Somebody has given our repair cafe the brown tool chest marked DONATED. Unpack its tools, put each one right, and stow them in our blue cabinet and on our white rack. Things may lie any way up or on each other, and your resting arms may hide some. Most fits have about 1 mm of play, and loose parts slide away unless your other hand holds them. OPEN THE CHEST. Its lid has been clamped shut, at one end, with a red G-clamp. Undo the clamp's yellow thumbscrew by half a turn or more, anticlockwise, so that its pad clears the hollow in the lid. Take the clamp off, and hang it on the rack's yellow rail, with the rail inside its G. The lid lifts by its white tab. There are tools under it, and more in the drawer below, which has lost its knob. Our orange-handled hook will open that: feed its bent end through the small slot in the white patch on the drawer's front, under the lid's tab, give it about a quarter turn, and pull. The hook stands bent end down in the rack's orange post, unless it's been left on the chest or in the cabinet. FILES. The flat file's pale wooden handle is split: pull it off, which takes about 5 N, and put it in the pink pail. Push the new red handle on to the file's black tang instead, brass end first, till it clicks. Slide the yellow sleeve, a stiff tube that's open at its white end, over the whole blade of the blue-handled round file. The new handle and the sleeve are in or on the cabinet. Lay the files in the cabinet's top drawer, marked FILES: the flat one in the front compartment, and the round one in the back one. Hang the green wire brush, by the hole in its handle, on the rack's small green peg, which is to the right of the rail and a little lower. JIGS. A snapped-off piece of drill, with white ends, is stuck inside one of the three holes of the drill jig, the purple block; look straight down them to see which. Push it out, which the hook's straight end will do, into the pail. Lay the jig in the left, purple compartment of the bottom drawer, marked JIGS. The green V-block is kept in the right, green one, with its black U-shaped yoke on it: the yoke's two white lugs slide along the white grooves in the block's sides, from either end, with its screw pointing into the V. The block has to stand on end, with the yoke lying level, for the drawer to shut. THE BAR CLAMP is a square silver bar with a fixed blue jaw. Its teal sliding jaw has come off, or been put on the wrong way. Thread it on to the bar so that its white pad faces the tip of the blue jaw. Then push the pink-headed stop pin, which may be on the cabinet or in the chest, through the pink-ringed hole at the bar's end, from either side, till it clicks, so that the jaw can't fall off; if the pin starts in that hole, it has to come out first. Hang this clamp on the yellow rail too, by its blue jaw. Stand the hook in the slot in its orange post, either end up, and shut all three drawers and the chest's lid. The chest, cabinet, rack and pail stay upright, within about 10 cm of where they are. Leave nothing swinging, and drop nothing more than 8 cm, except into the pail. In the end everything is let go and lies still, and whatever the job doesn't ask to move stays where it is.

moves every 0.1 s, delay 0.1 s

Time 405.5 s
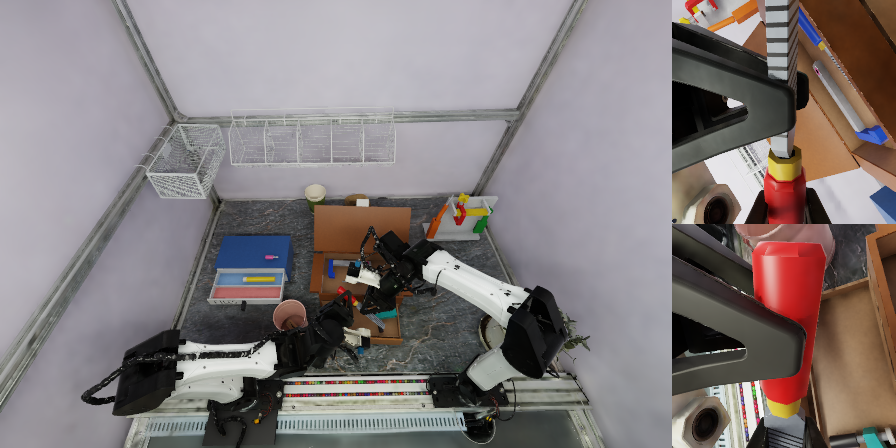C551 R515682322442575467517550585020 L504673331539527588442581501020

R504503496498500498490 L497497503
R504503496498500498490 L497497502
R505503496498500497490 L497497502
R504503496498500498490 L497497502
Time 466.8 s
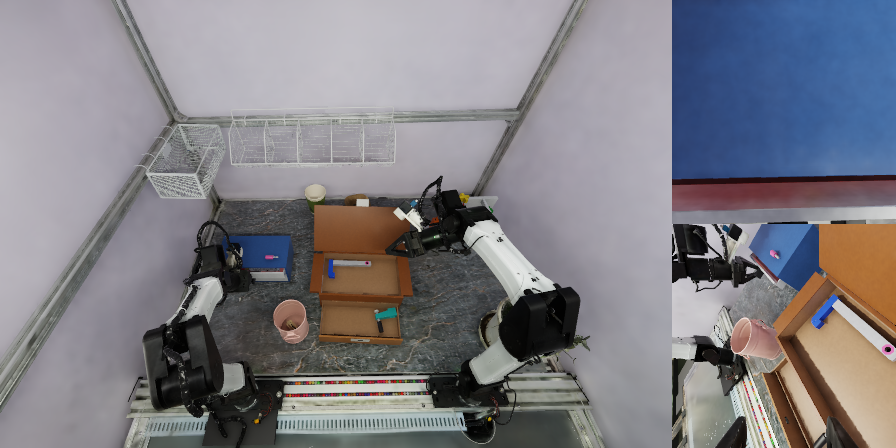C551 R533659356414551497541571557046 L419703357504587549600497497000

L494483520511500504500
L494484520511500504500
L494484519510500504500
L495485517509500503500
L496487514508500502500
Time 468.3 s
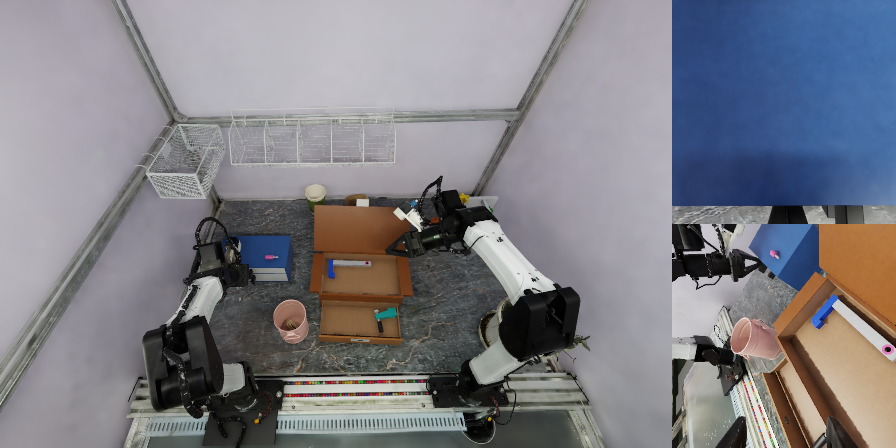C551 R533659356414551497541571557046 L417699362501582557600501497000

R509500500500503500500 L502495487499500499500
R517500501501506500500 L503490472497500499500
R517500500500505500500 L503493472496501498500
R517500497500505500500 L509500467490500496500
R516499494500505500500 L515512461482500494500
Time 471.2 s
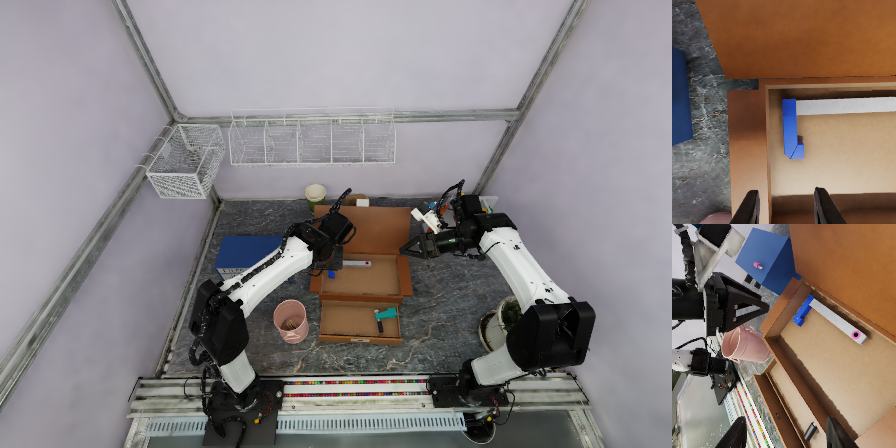C551 R543659357415551507547571553046 L490679361504592539600499491032

L500535487491497516500
L493535487491497516500
L491532491492497515500
L488526491493498514500
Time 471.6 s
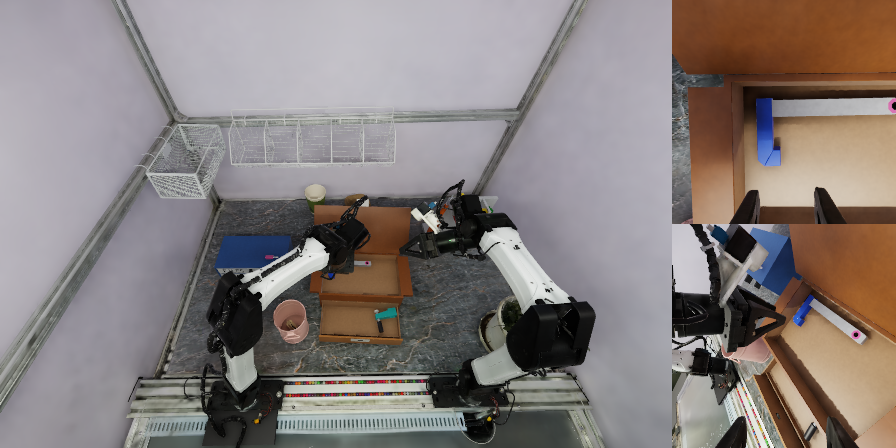C551 R543659357415551507547571553046 L497685361501593538600502492032

L484526491493499514500
L480526492493499513500
L478529492492499514500
L477531491491499514500
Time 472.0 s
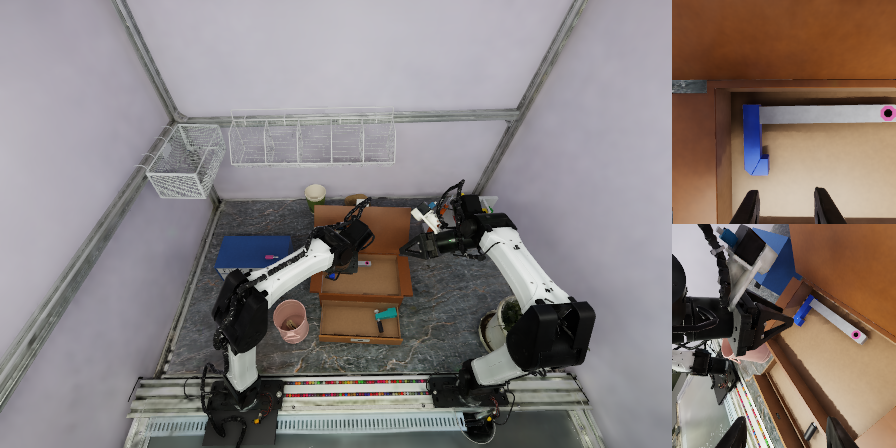C551 R543659357415551507547570553046 L500686362502592539600501493032

L474535488490499516500
L473536486489499516500
L471537485489500517500
L471535485489500516500
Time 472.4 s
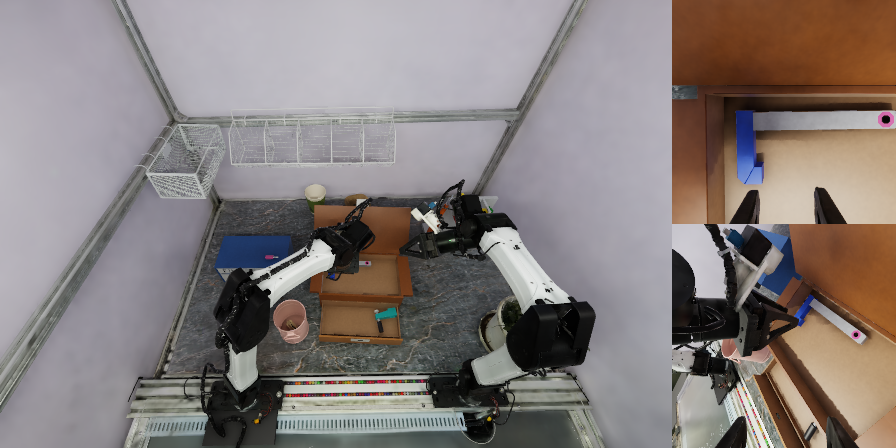C551 R543659357415551507547570553046 L500688363502592540600501493032

L471532486489499516500
L472529486490499516500
L472527486490499516500
L472527486490500516500
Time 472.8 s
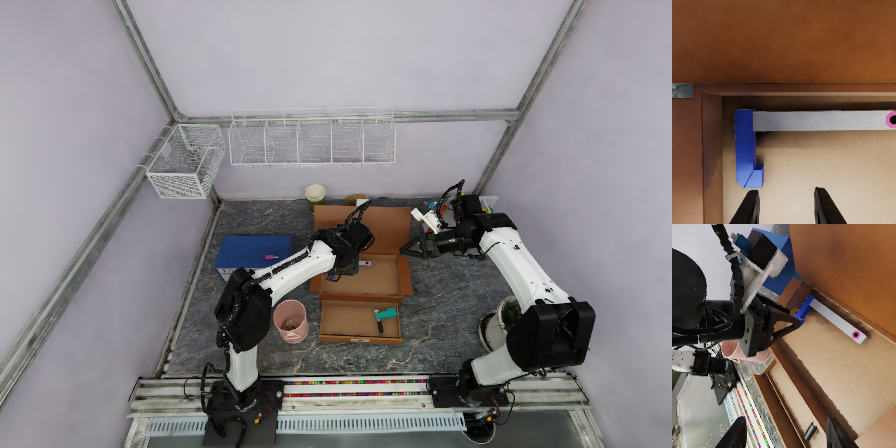C551 R543659357415551507547570553046 L500690363502592540600501493032

L472527485490500516500
L473525485490500515500
L478516485491500512500
L485506488494500508500
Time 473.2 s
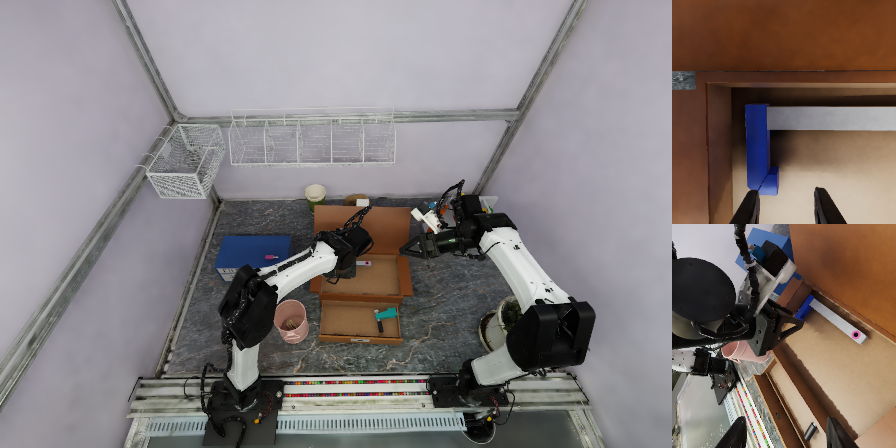C551 R543659357415551507547570553046 L496695362494593535599509494032

L490501491496500505500
L494500494497501503500
L497499496
hold
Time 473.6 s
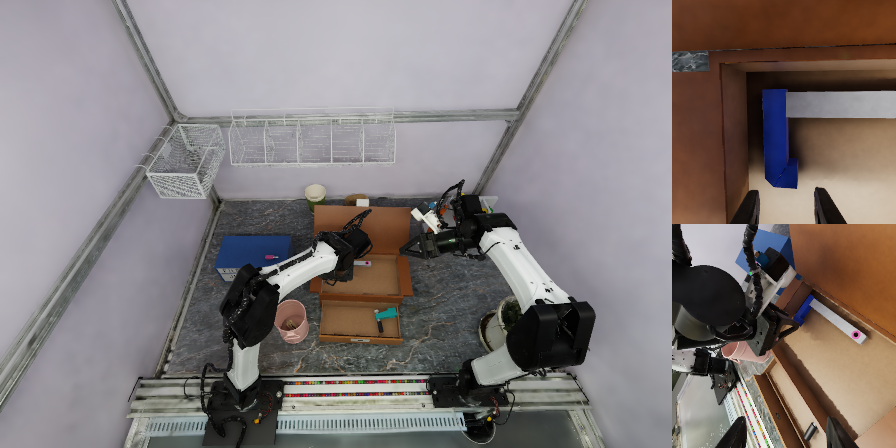C551 R543659357415551507547570553046 L494697360489594532599514493032

hold
L502498501
L502498502
L502498502
L502498502
L503498502
L503498501
L503498501
L502498501
L502499501
L502499500
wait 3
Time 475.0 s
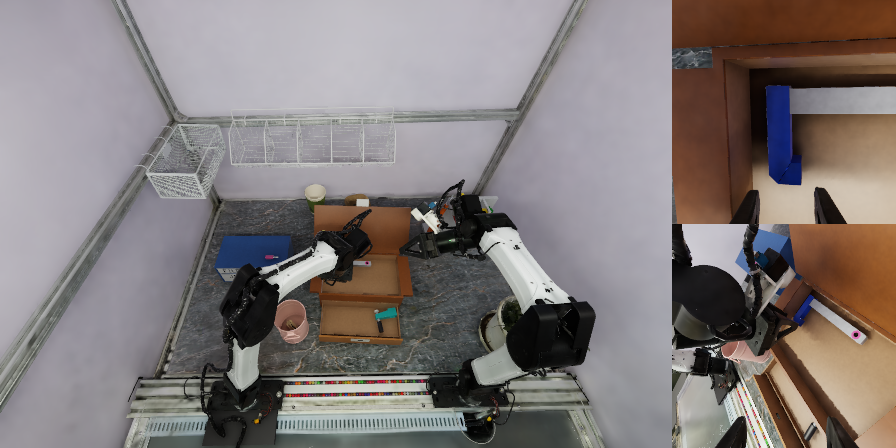C551 R543659357415551507547570553046 L493696360488594531599515492032

hold
L501504503
L501507506501500499500
L501507506
L500510506
L498513504
L497516504
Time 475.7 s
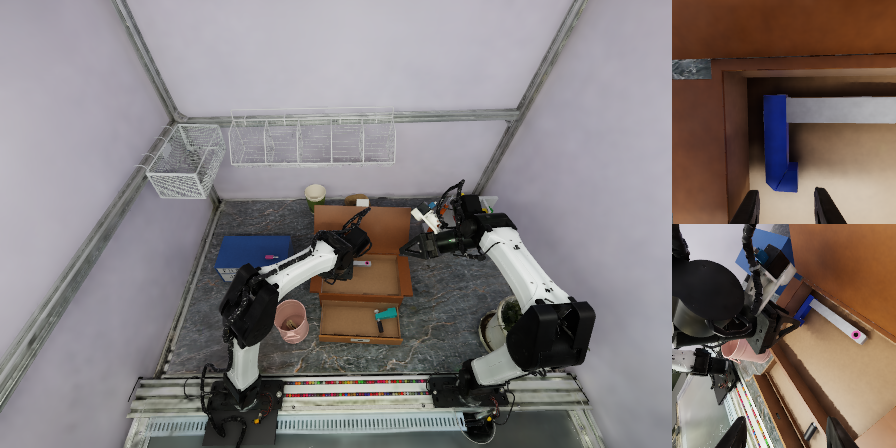C551 R543659357415551507547570553046 L494696361490594533599513493032

L495519502
L494521501497500503500
L494520499497500503500
L496516499497500503500
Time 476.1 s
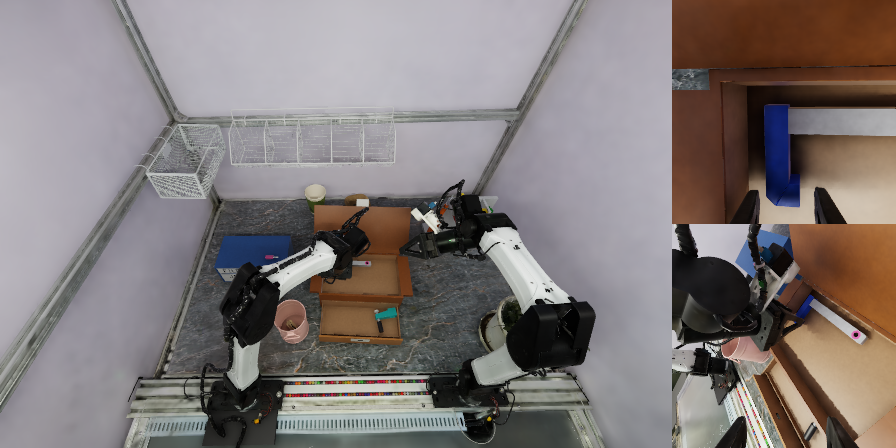C551 R543659357415551507547570553046 L493698363490594533599513493032

L496513498498500502500
L497512498
L497511498
L496511498
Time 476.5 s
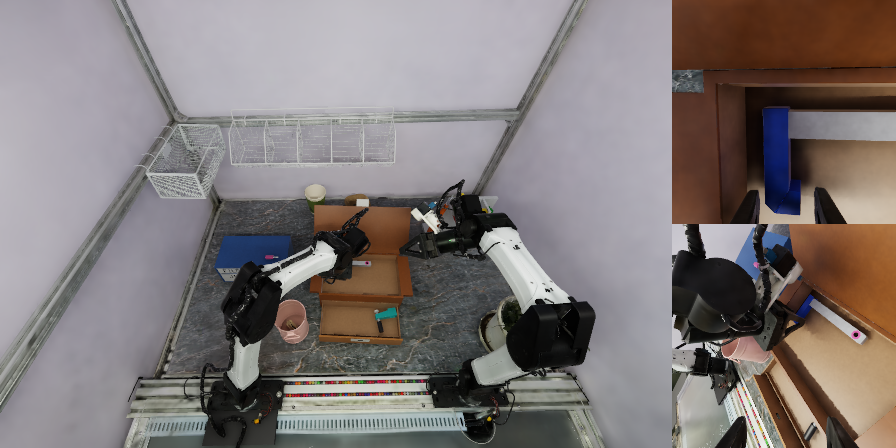C551 R543659357415551507547571553046 L493699363490594533599513493032

L496510498
L497507498
L499503499
hold
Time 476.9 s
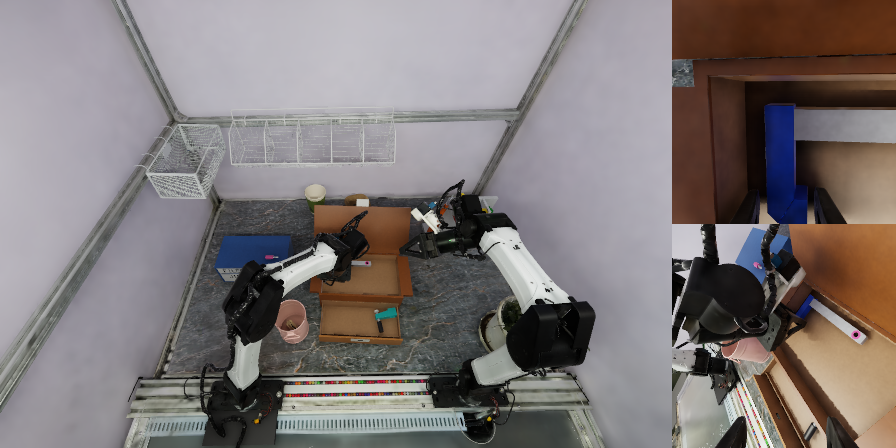C551 R543659357415551507547571553046 L492702362488594531599515493032

hold
hold
L500500500500500500468
L500500500500500500468
L500500500500500500479
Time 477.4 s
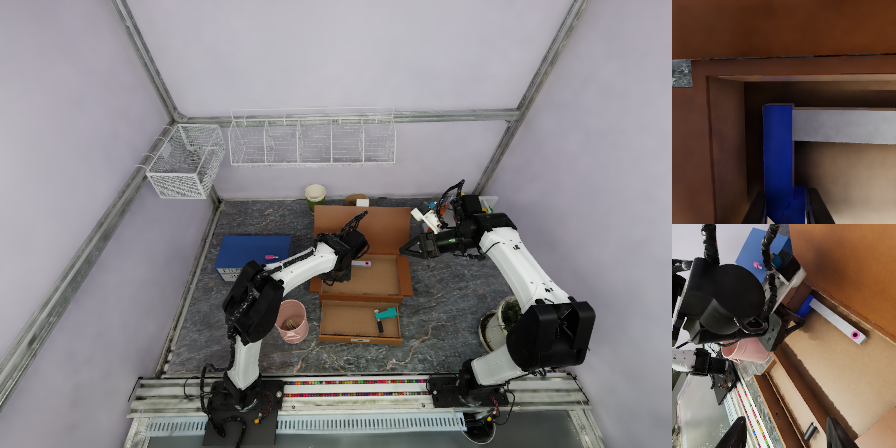C551 R543659357415551507547571553046 L492702362488594531599515493022

L500500500500500500479
L500500500500500500479
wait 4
R498504495497496494500 L497489494498500502490
R495508491494491488500 L495479487496499504490
R489506496495487484500 L500465486497500502490
R484502499498483483500 L504454488499500500490
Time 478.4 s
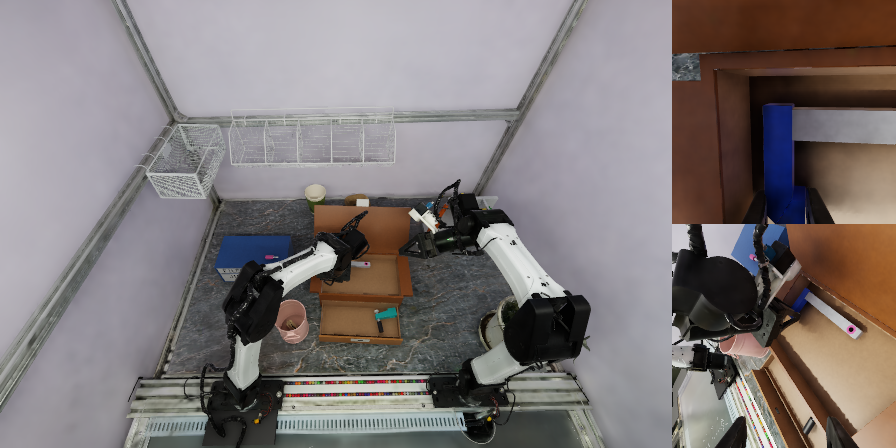C551 R542661357417555502548570552046 L491700361486595529598516493022

R482502500500486487500 L512453491502504497490
R483505499501491491500 L516453492503508495490
R487508496500495494500 L517460496504515493490
R489507496500497496500 L518464501505521491490
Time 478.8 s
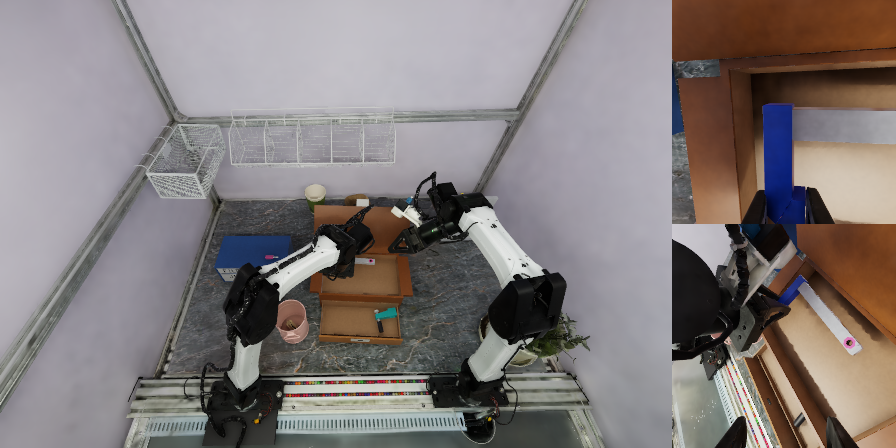C551 R536662359423563492548566559046 L494692360488595529598516490022

R494505497500499497500 L519467505507526490490
R497504498 L520469508508528489490
R499504498 L520471508510529490490
R499502497 L519472510511529490490
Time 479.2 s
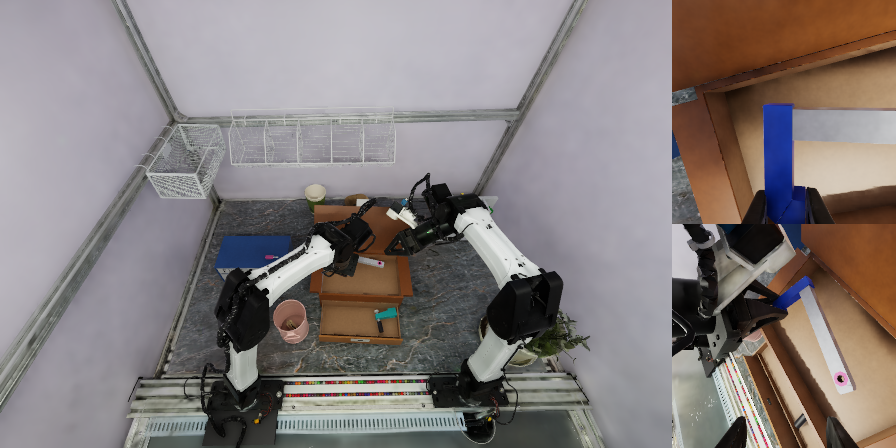C551 R534663358424564490547565560046 L499685360502594533593510466022

R499501497 L518471510513529490490
R499500497 L519469511514529490490
R500500497 L520467511516529490490
R500499498 L521466512518529490490
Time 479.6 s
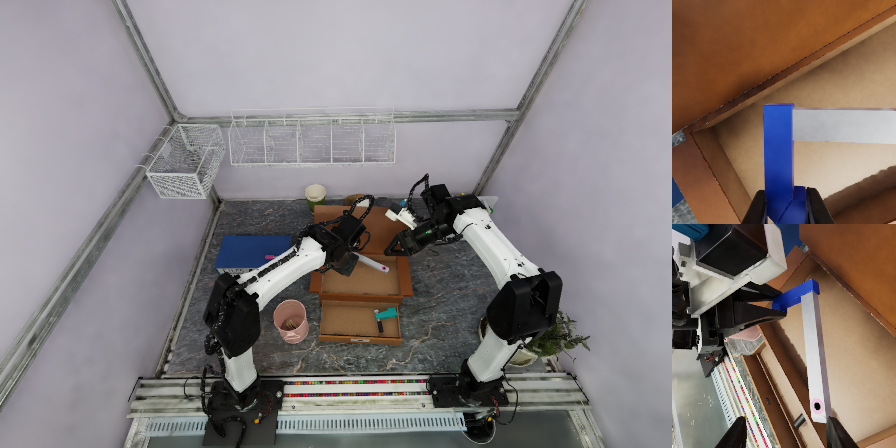C551 R534664358425565490548564559046 L502683362516592536582508443022

R501498498 L520466511519528491490
R500498498 L520466511520528491490
R500497498 L520464511521527491490
R500497498 L520464511522526491490
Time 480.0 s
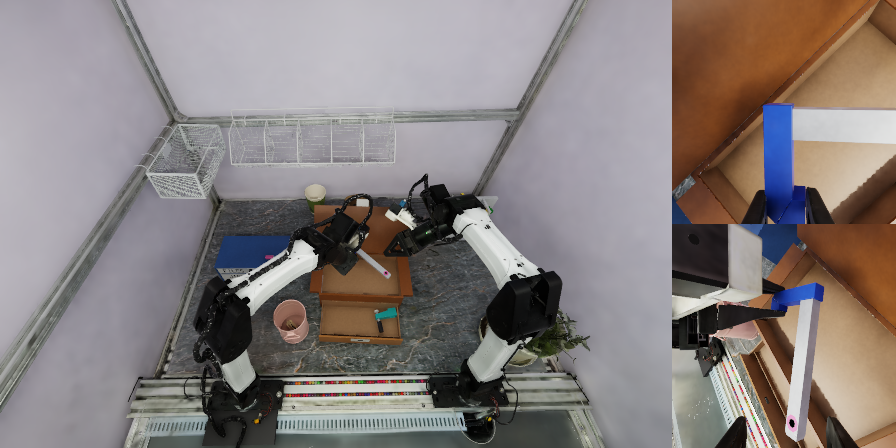C551 R534664358425566490549564559046 L504680364528587540567512427022

R500497498 L520463510523526491490
R500498498 L519462510524525492490
R500498499 L519461510525525492490
L519460510526524492490
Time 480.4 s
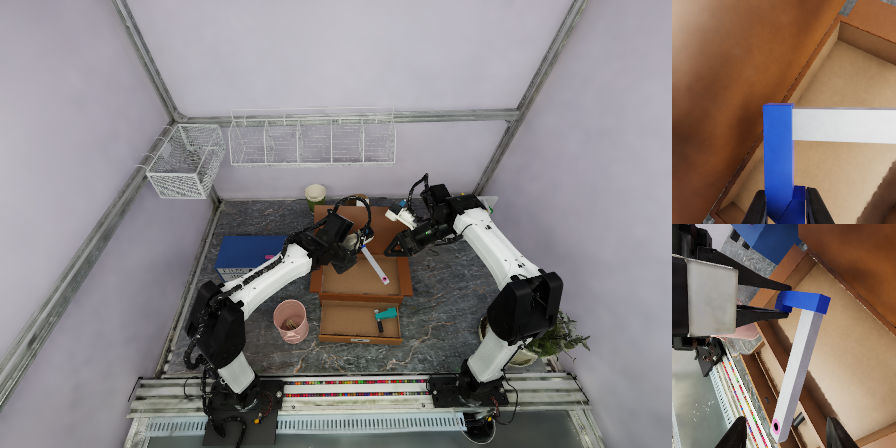C551 R534664358425566491549564560046 L508677366541580544546524414022

L519459509526524492490
L519459509527523492490
L519458508527522493490
L518458507528522493490
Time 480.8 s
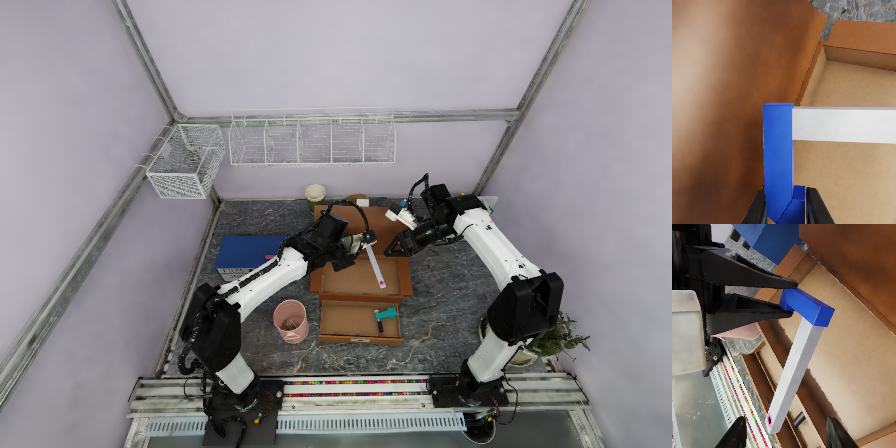C551 R534664358425566491549564560046 L510674368552571547528538412022

L515460506523517493490
L514461505522516493490
L514461505522515493490
L512463503520513493490
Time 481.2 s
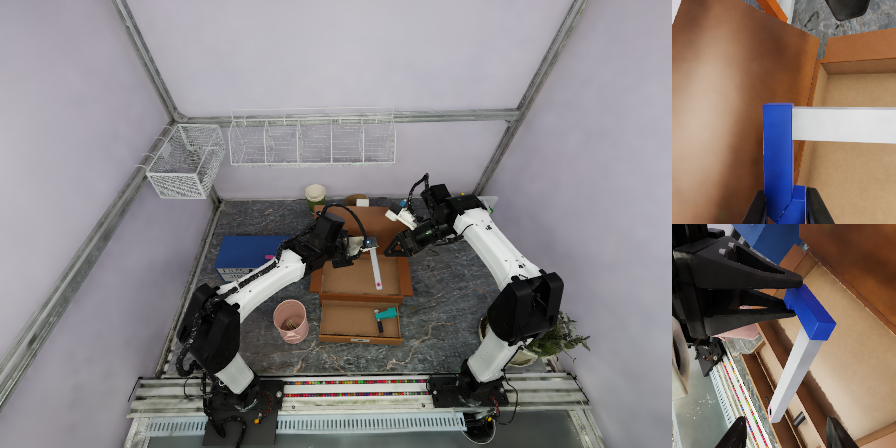C551 R534664358425566491549564560046 L513672370559564549513552416022

L512463503521513493490
L512462503523514493490
L511463502520512493490
L510464502519511494490
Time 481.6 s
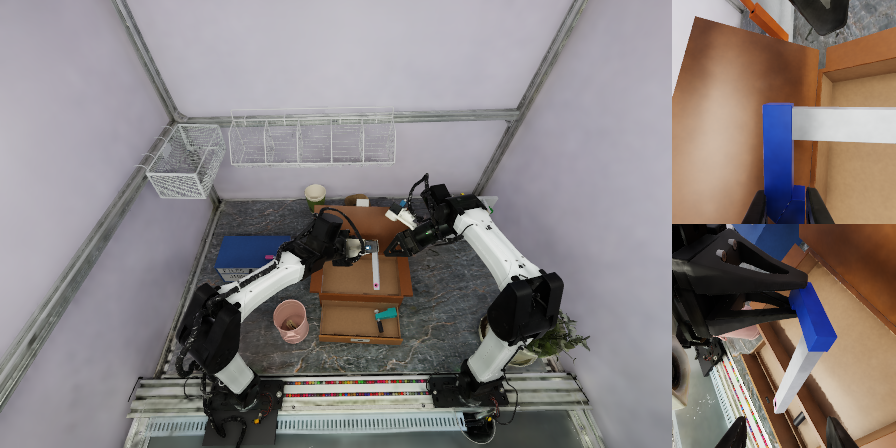C551 R534664358425566491549564560046 L515671371565558550504562422022

L510465503518511494490
L508467502515509494490
L506470501512507493490
L506473499509505493490
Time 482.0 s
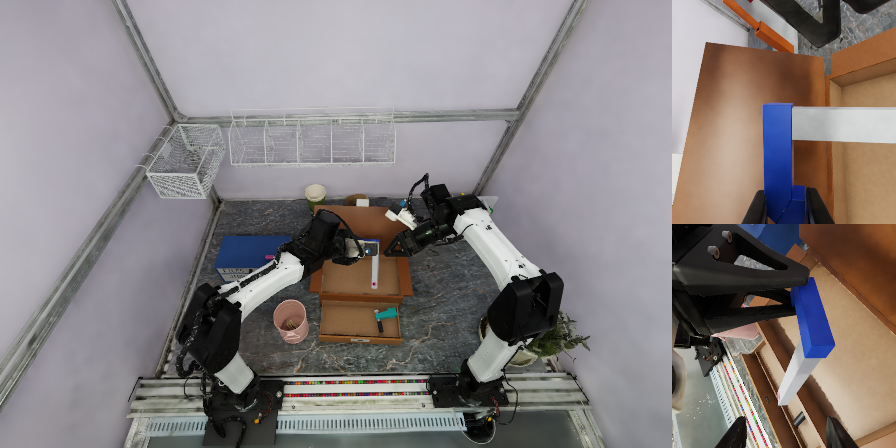C551 R534664358425566491549564560046 L516669372568553550498570429022

L506474498507504493490
L506474498507503493490
L505474499506503493490
L504476499506502494490
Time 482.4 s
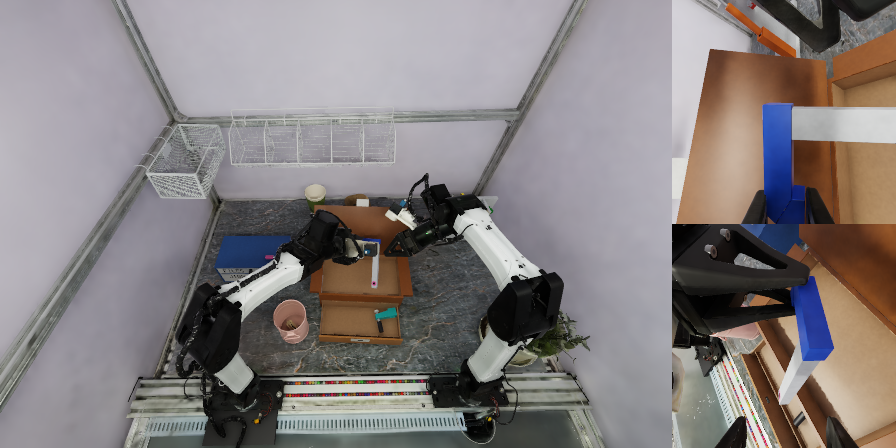C551 R534664358425566491549564560046 L516668372569552550497571430022

L503481499504501496490
L502489499502501498490
L501497500
hold
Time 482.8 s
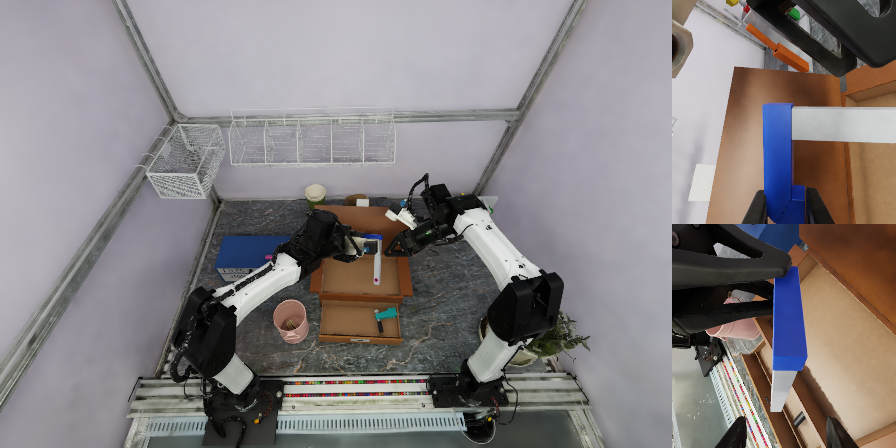C551 R534663358425566491549564560046 L517662371573546551499575434022

hold
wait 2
R493505500498500502500
R488508500497501503500
R485510500497501504500
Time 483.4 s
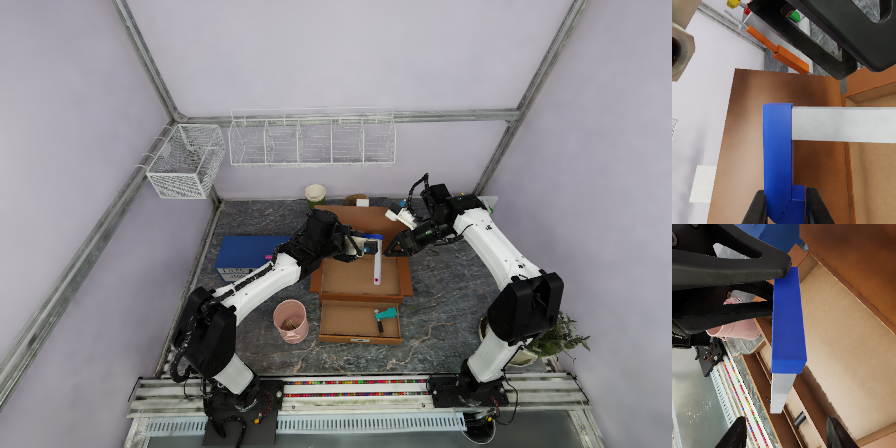C551 R533663358425566491549564560046 L517662371573545551500575434022

R486513499496501504500 L500503500
R489512499496501504500 L499504500
R491510499497501504500 L500503500
R492509499497501503500 L500503500
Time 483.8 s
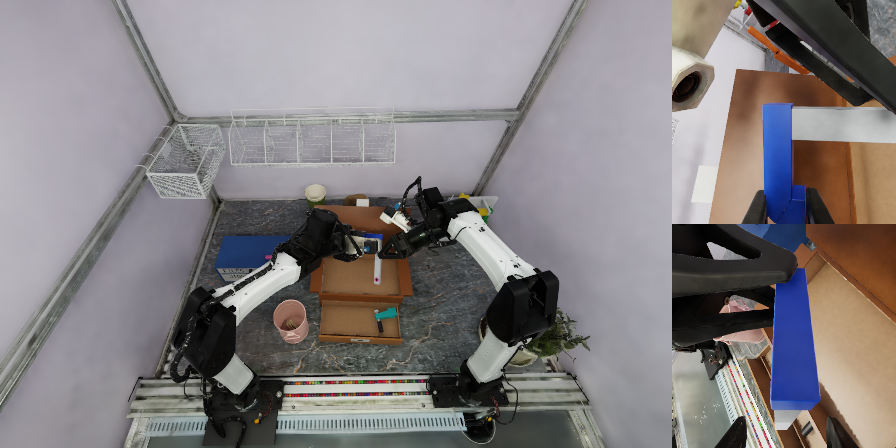C551 R529666357424564489547567557046 L517662371573545551499575434022

R493509498497501503500 L500502501
R493508497497500502500
R493509496497500502500
R495508497498500502500
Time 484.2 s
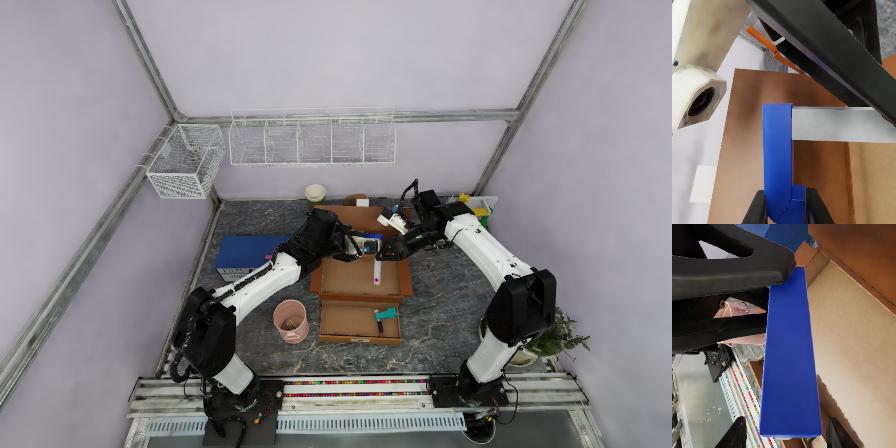C551 R528668356423562488547569556046 L517662371573546551499575434022

R497507498 L500502501
R498505499 L500502501
R499504499
R499504499
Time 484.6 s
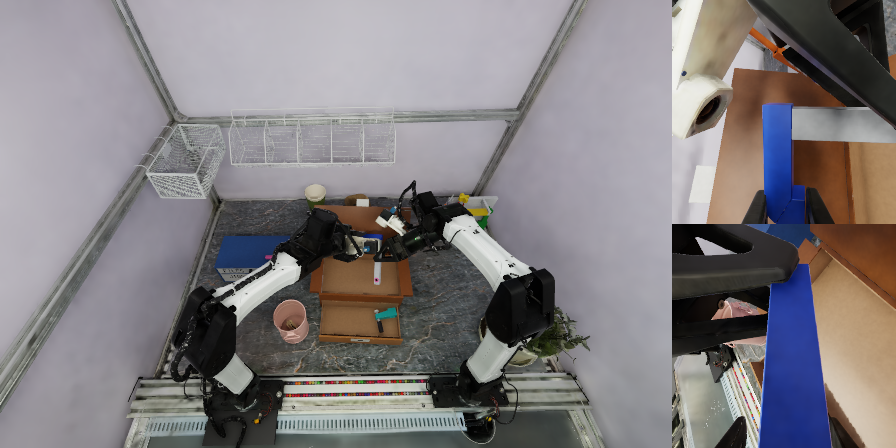C551 R527669356423562487546570555046 L517662371573546551499575433022

R499504498
R499502499
hold
hold
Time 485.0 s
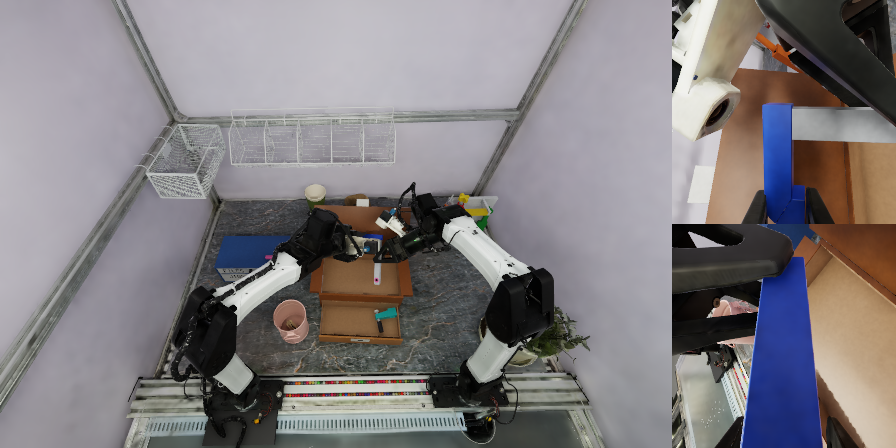C551 R526670356422561486546570554046 L517662371573546550499575433022

hold
hold
R501499499500500500460
R500499499500500500460
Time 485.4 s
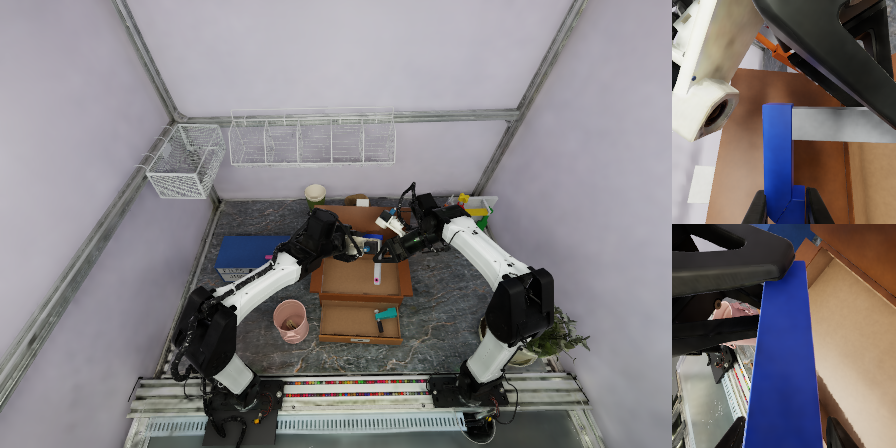C551 R526670356422561487546571554037 L517662371573546550499575433022

R500499499500500500474
R501499499500500500490
R501499499500500500490
R501499499500500500490
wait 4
L500500500501499499516
L500500500501499499516
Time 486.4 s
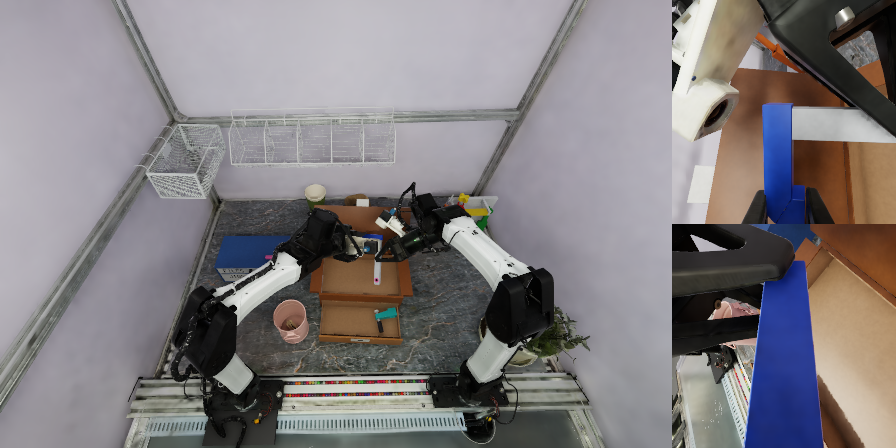C551 R526670356422561487545571554012 L517662371573546550499575433022

L500500500501499499514
L500502499
L499503498
L499504497
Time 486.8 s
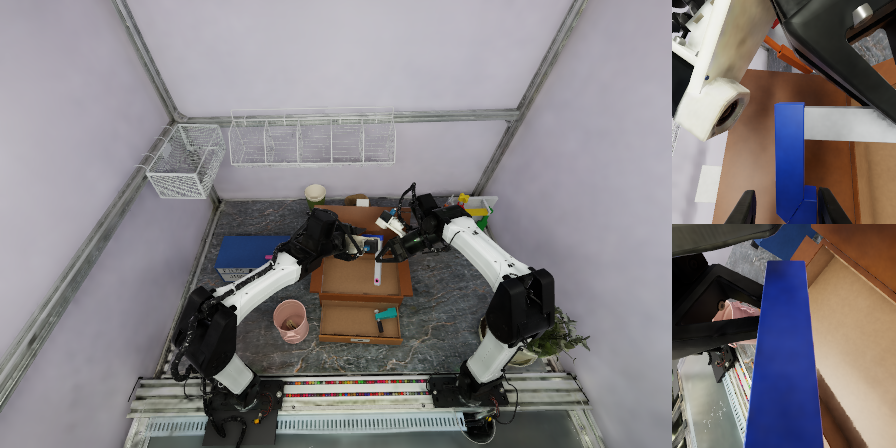C551 R526670355422561486546571554012 L517661372573545552500576435037

L499504497498500501500
L499504497
L494500493
L490497490
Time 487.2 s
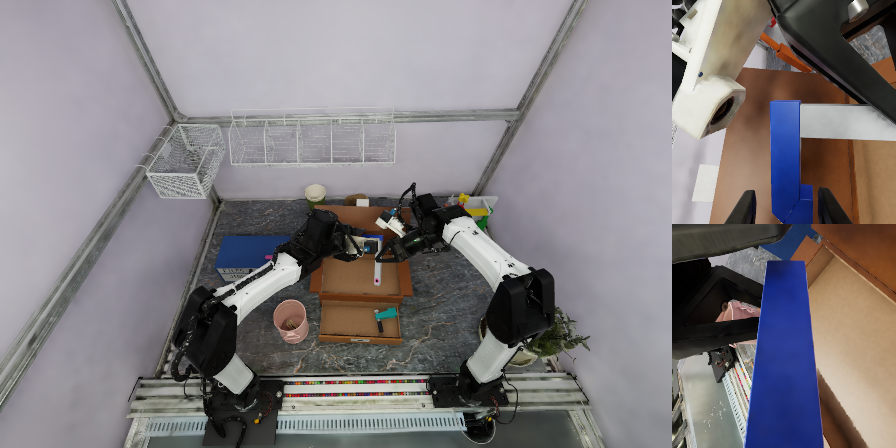C551 R526670355422561486546571554012 L517662372573545552500576435037

L488496488498501501500
L488492490
L489492491
L490496490
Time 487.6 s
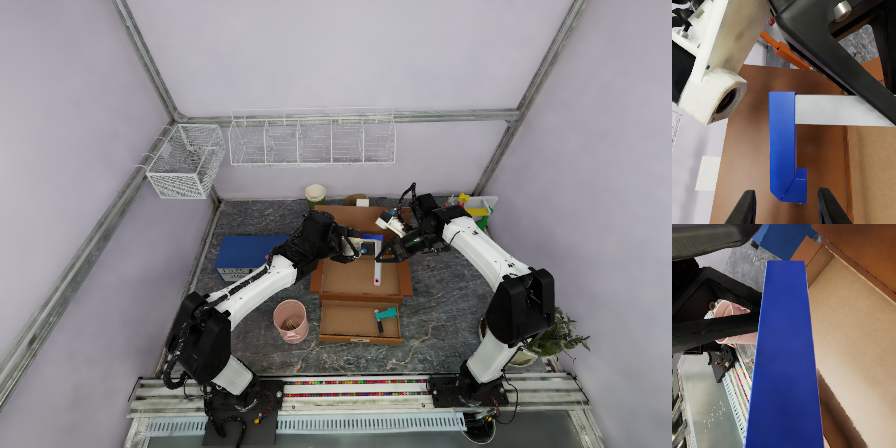C551 R526670355422561486546571554012 L514661370572545552501575434037

L492498490498502501500
L492497490
L491494490
L493495491
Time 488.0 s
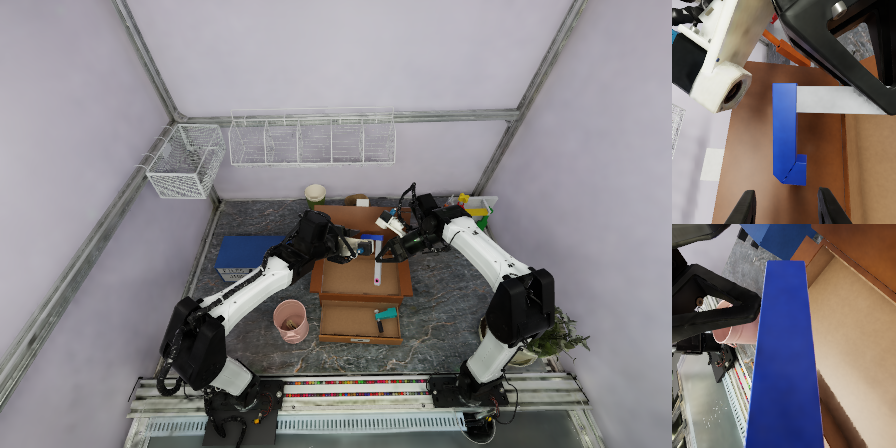C551 R526670355422561486546571554011 L512659369572546553501575434037

L495497493
L498500494500503500500
L499501494499503501500
L499501494
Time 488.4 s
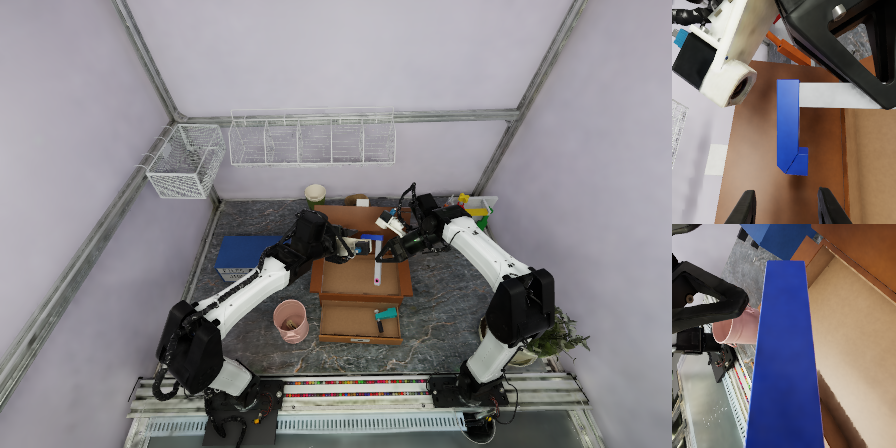C551 R526670355422561486546571554011 L511659368572546553501575434037

L499497495
L499497496
L499497497
L500497499
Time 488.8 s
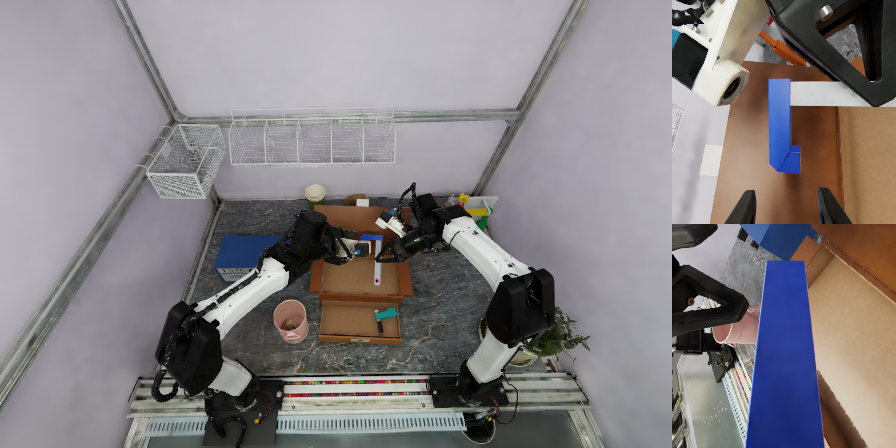C551 R526670355422561486546571554011 L511659367572546551500574433037

hold
hold
L500498501
L500498501
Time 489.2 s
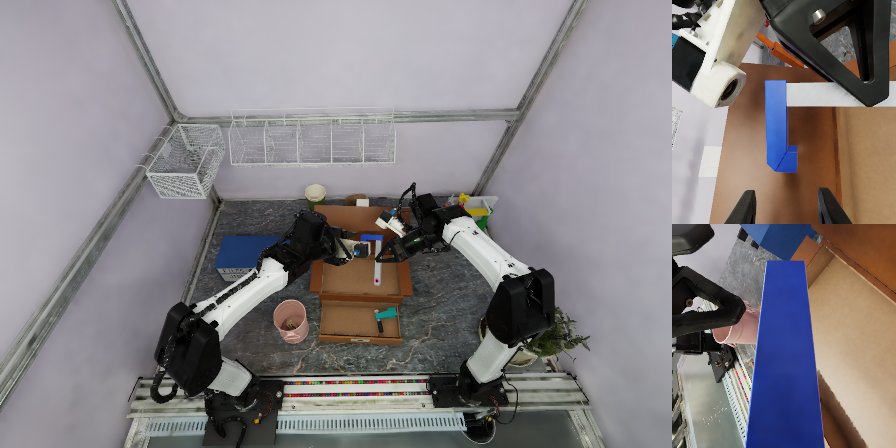C551 R526670355422561486546571554011 L510659367573547550498574433037

L501498501
L501498501
L501498501
L501498501
L500498501
L501498501
L501498501
L500498501
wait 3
R511500506500504500490 L501505497493496498493
R523500512500508500490 L501511493485492497493
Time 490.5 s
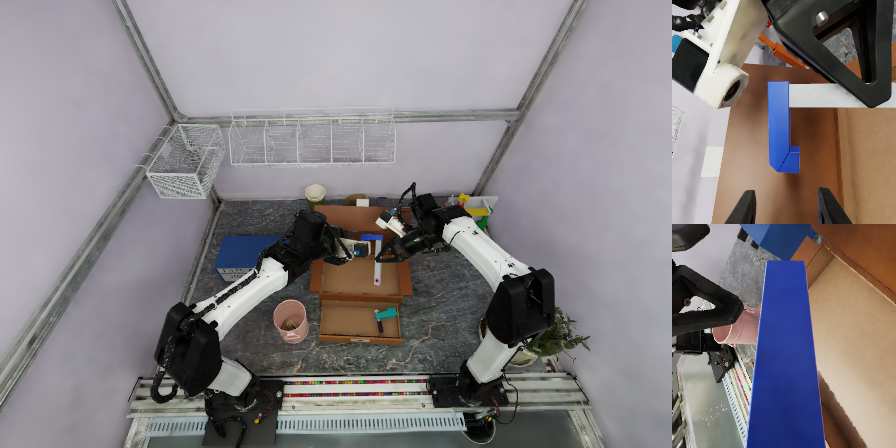C551 R526670355422561486545571554012 L511659367573547550499574433035

R535500517500512500490 L503515488479489497500
R541501518500514500490 L504518484475487498500
R536503513499512500490 L505520483474486498500
R530504510498510500490 L504522483473485499500
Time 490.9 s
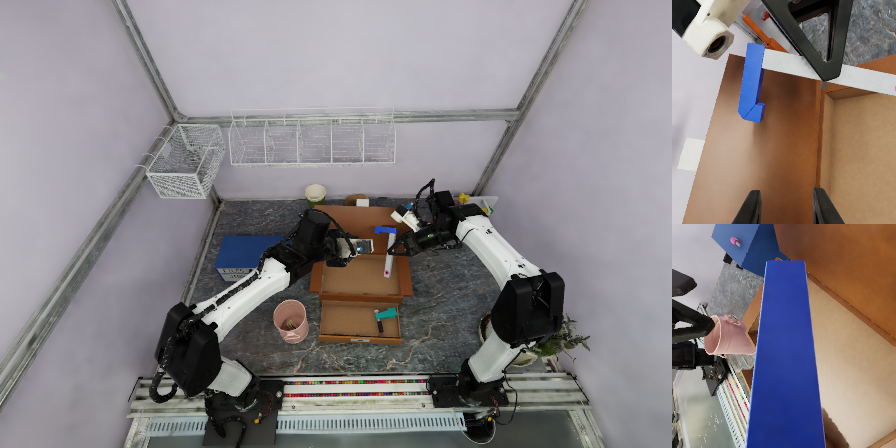C551 R537669362420561498552570549012 L512660364571551549508563423030

R523504507498508500490 L502524484472483500500
R520504505498506500490 L502526484472483500500
R516504503498505500490 L501528484471481501500
R514504503498505500490 L500532484471480502500
